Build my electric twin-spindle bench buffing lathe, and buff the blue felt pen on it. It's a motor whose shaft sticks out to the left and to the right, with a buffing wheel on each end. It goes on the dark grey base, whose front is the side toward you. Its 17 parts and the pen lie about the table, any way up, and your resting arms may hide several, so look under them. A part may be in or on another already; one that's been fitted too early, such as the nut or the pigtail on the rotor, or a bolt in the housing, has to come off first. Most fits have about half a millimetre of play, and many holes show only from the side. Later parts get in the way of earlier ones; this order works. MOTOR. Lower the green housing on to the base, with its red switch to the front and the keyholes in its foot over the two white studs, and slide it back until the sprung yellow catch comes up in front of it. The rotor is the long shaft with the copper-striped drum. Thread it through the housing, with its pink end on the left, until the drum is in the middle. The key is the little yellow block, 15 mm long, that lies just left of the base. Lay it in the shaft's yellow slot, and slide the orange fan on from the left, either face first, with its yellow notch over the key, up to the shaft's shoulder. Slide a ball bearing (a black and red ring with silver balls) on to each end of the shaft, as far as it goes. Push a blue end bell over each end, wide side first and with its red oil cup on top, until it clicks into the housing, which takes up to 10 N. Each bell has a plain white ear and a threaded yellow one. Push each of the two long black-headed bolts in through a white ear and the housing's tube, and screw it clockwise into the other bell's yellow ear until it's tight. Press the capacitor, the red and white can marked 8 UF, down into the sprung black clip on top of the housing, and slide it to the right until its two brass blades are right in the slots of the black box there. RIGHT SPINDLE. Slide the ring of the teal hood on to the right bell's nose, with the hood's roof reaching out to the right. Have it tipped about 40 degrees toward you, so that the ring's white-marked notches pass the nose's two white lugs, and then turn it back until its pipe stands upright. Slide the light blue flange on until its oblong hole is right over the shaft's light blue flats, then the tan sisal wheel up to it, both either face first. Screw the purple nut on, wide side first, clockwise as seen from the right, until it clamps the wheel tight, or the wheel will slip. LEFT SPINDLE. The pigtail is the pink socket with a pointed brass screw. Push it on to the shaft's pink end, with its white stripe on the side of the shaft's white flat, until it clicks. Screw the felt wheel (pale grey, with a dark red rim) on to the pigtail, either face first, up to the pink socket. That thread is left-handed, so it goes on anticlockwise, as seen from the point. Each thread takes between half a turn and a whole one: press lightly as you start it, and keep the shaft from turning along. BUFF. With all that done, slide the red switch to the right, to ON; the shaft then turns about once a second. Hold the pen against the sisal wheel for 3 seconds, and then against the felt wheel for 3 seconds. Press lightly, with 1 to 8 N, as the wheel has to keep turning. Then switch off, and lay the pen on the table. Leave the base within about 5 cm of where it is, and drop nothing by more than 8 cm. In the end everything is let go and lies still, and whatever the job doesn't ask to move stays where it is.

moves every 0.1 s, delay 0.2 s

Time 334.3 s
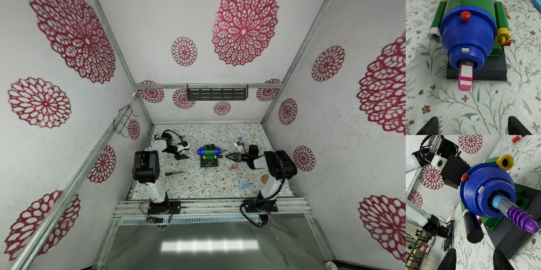C550 R539691357402511514517577562035 L463695362576564510510503401067

R517488492526510474500 L411529438488498547500
R517486491527510473500 L411527439487498547500
R516483492529509473500 L411524440488498547500
R516481492529509475500 L417521443488498543500
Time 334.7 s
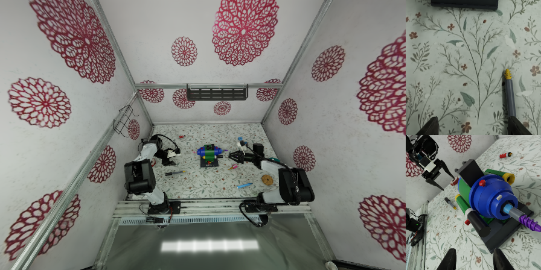C550 R543685355408526529538549578035 L439701349543590511516504401067

R515479492529508477500 L423519445488497539500
R512482493523507482500 L439515455490497531500
R509486493518506486500 L452512464491498525500
R505495495509504491500 L469507477493500517500
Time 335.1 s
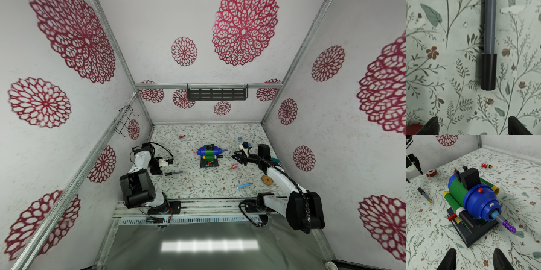C550 R548676352418533546552512585035 L418707334510599505520503402067

R502500496504502495500 L479504484494500512500
R501502498 L487502489495501508500
R499501497 L490502489495500506500
R499500497 L492502488495500505500
